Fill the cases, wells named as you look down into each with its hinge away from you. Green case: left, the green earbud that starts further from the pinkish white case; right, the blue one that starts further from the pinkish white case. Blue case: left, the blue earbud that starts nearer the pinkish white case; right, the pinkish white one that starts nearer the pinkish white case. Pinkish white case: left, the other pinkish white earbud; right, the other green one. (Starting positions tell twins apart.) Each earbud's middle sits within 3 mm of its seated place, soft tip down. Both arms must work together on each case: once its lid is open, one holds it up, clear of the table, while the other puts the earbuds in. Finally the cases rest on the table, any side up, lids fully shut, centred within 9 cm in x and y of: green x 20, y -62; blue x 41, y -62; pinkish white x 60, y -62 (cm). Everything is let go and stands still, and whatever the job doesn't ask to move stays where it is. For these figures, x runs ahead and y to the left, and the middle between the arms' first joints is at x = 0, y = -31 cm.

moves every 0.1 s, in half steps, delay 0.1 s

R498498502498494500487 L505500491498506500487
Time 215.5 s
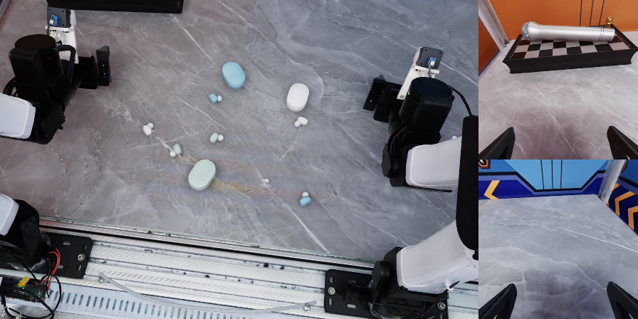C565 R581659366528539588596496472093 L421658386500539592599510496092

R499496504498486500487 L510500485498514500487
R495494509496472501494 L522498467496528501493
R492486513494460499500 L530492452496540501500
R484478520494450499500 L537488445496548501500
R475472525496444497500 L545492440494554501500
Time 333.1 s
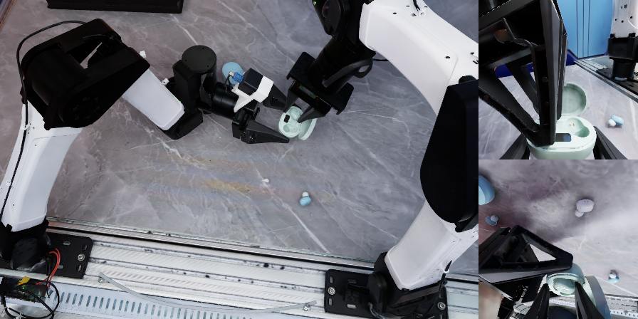C565 R524649342463593491583528451025 L524656341593501464464509407058

R538454447519482488500 L499502494
R543482430526472485500 L502504486
R545508424528466480500 L502504486
R538524435534462480511 L502504486
R524522455540458483511 L502506486
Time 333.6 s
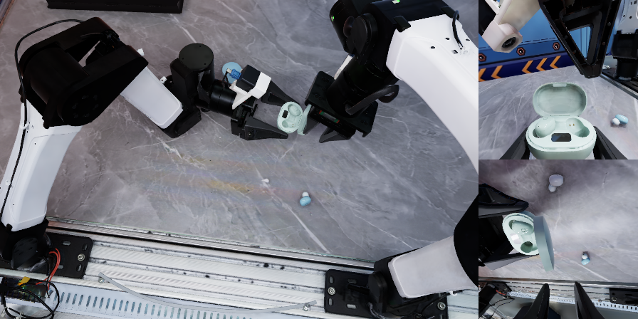C565 R533646324474596494591522465030 L524655342594501465465510407058

R517520472549458486506 L502504486
R512520482551460487500 L500504488
R507524489551460489500 L491500479497504504490
R501524496551460489500 L482494466495506505490
R495524507549464492500 L469480445493510505490
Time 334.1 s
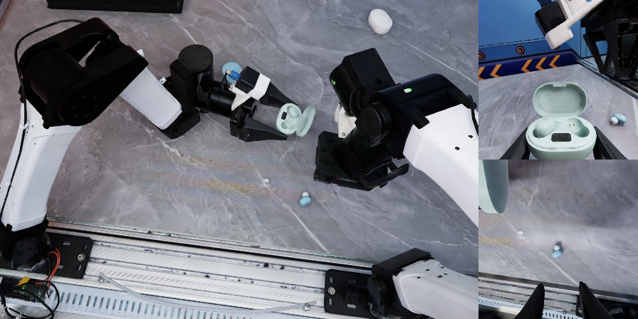C565 R538654310483598508598517494035 L522657341594502465465507407058

R490520513550466494500 L463464430492514503490
R487512522544474496500 L465460432494514501490
R481510529544476498500 L465460430494516501490
R477512529544476498500 L461462428492516501490
R476512529540478499500 L461466432492514503490
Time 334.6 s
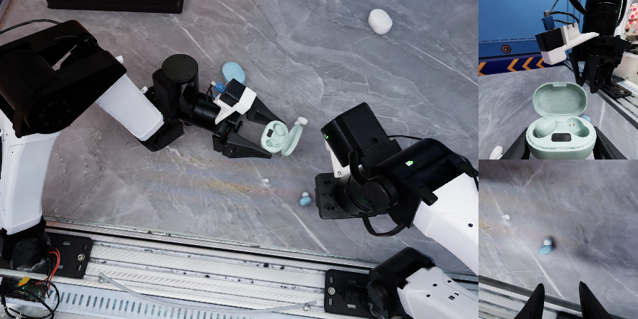C565 R539661305487596523598509516035 L515652328591503459459501409058

R470508534538480501500 L466466436492514501490
R465502541537484503500 L471470443494512501490
R463500541535486506500 L473476449492512501490
R463496539533488508500 L476480457494510501490
R465490539532490510500 L481480464496510501490
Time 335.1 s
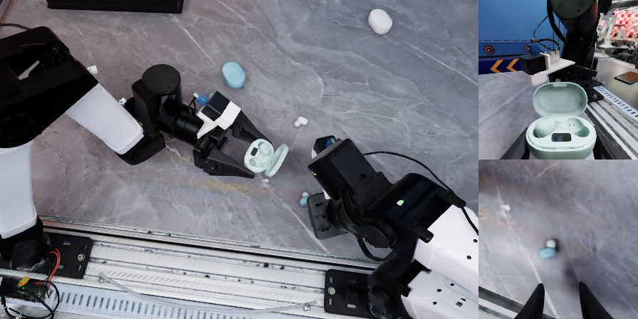C565 R537667304488593534596502529035 L508648318589503454454496411058

R467484539528494511500 L487484473496508501490
R467484539524496511500 L489486475496508501490
R466484537523496509500 L489490477496508501490
R466486533521496509500 L489490475496508501490
R466488533519494510500 L489486475498508500490
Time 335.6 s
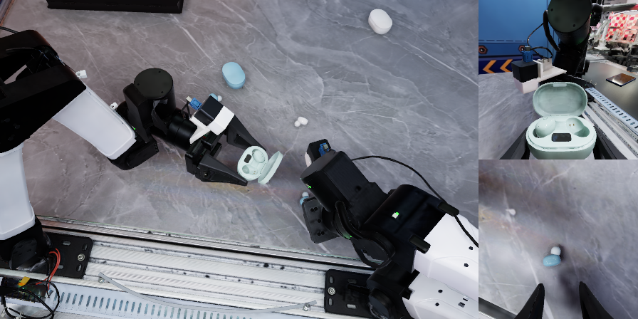C565 R535668305486591540594500533035 L506646315588503452452494412058

R466488533519496510500 L489484475498506500490
R466488533519496510500 L491486479498506500490
R468484530518498512500 L494494485498506500490
R472482530516500512500 L496498488496504502490
R473480528514500512500 L497500490
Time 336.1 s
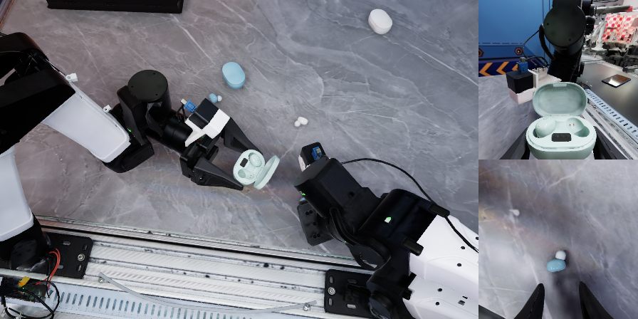C565 R534669306486590542594498535035 L505644313587502451451495413058

R473480528514500512500 L497500490
R475480525513500510500 L499498492
R475480525513500510500 L499498492
R477482523511500511500 L499498494
R480484519509500509500
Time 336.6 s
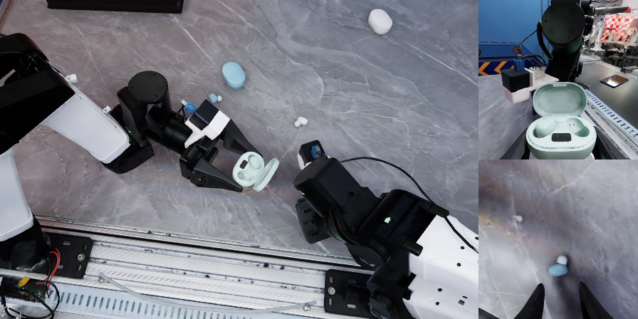C565 R532668308484588545594499535035 L505644312587502450450493414058

R486488514507500507500
R491490509
R495494505
R498496502
hold
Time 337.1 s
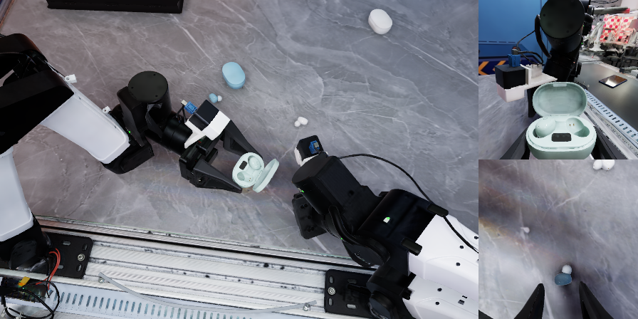C565 R531667309482586548594500535035 L505644311586502450450493414058

hold
R500504502500494500500
R501512506500488500500
R499520506500486500500
R498528502498486500500
R496534497496486499500
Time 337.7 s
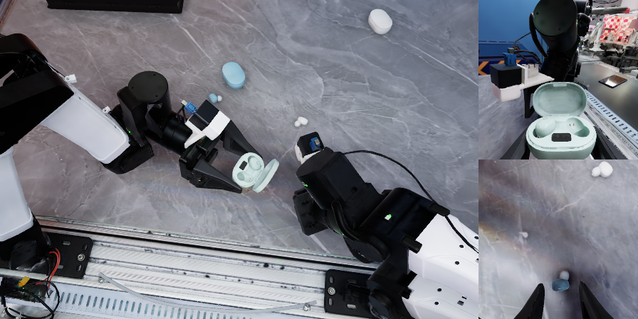C565 R531668311480585548593500538035 L505644311586502450450493414058

R496532499496486499500
R496528499498488500500
R496526499498490502500
R496526497498492502500
R496520497498494502500
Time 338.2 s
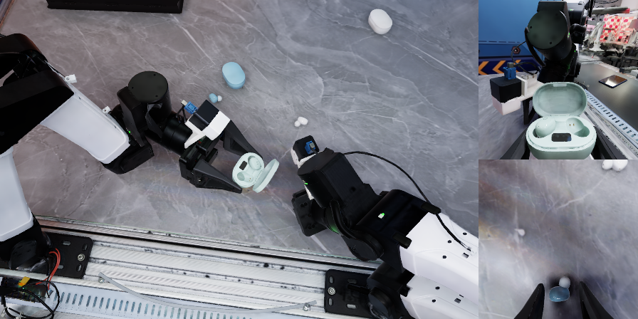C565 R531672312479586547591499542035 L505644311586502450450493414058

R497516494
R497510494
R499510492
R501512490
R501512490
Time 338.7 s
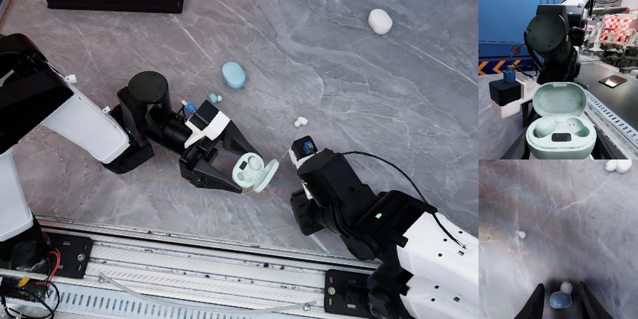C565 R530673312478585548591500542035 L505644311586502450450493414058

R501512492
R499506494
hold
hold
hold
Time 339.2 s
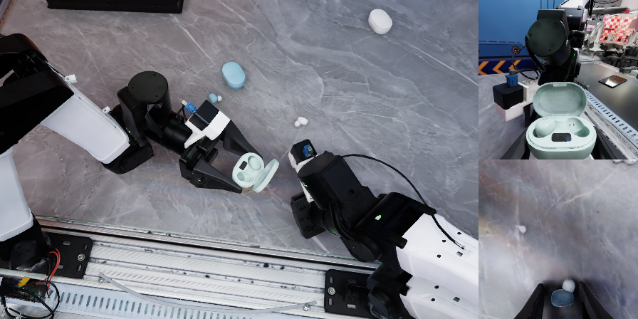C565 R530674311477586546590500544035 L505644311586502450450493414058

R502502500498500498479
R502500500500500498479
R502500500500500500489
R502500500500500500495
R502500500500500498495
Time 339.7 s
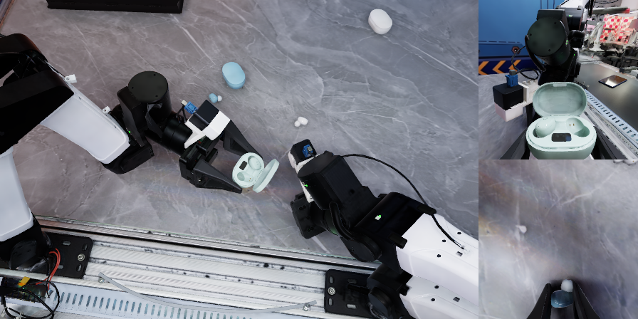C565 R530674311477586546590501544020 L505644311586502450450493414058

R502502500498500498495
R502486498500500498505
R504472498
R520436495501494494500
R536404495502490488500
R556376495507472475500
R573376487505456459500
R578390476501440445500
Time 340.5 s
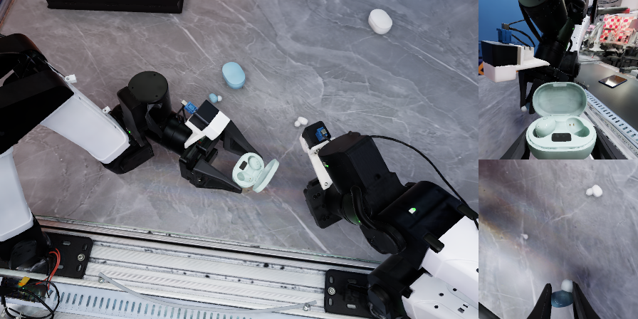C565 R537654314480583551587491549020 L505644311586502450450493414058

R568406467498430436500
R550416465500422434500
R536422469500420434500
R525430475502422435500
R520432479504426435500
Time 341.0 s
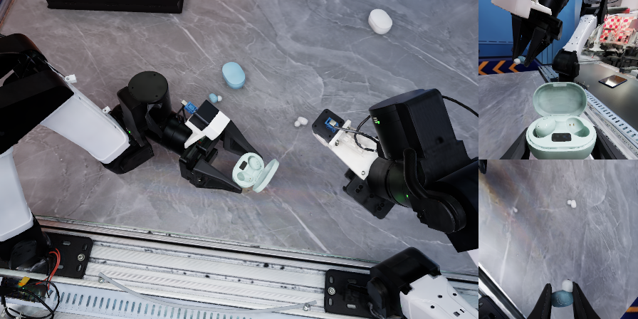C565 R546635312490586550552462577020 L505644311586502450450493414058

R504440481506426435500
R498446484508430436500
R488454487508434436500
R483458492510438438500
R469464494512440438500
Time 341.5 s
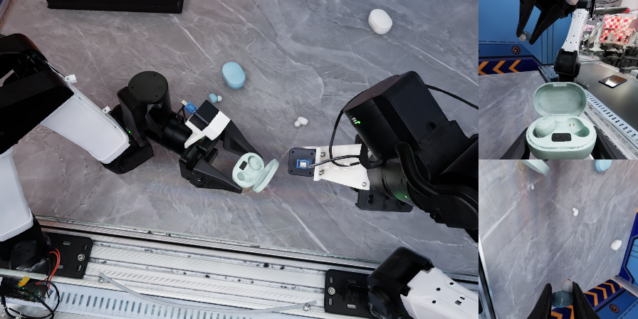C565 R541624309497586551493449586020 L505644311586502450450493414058

R463470495516442439500
R451478494519442441500
R443482497519444441500
R427488497521444443500
R413494499521444443500
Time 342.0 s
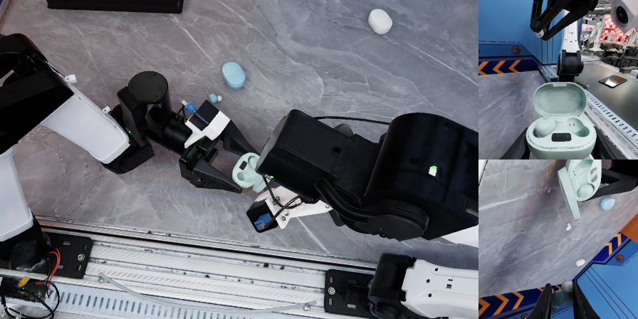C565 R526623306504581558440455567020 L505644311586502450450493414058

R399508497521444447500
R389516496522446449500
R404524506520458463500
R421534516517468476500
R459528523515482488500
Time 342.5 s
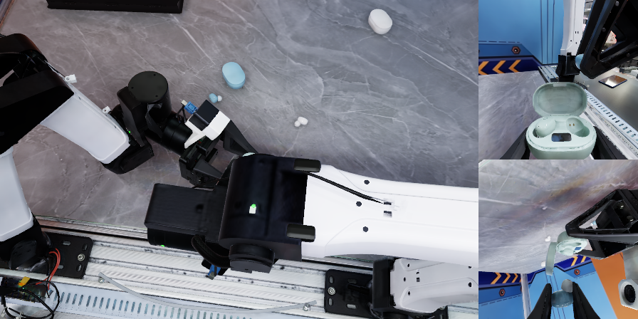C565 R505631305508575566411475539020 L505644311586502450450493414058

R483526524511490493500
R496516519507494495500
R500506514505498495500
R501498508505498495500
R505496505505498495500
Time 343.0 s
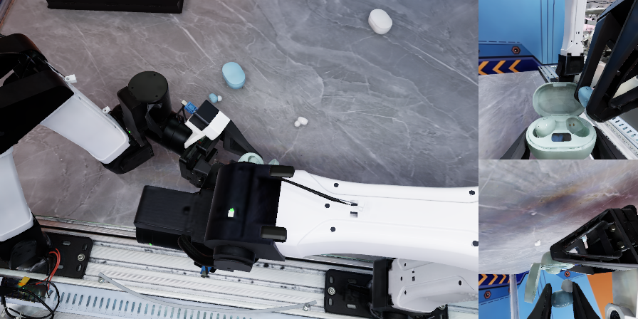C565 R502635307505573568410474534020 L505644311586502450450493414058

R507496505505500493500
R507496505505500493500
R509498505503500494500
R506500503503500494500
R506500501
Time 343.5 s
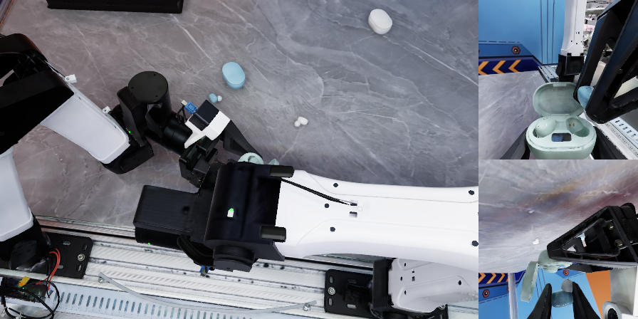C565 R502634308506572570409474534020 L505644311586502450450493414058

R506502499
hold
hold
hold
hold
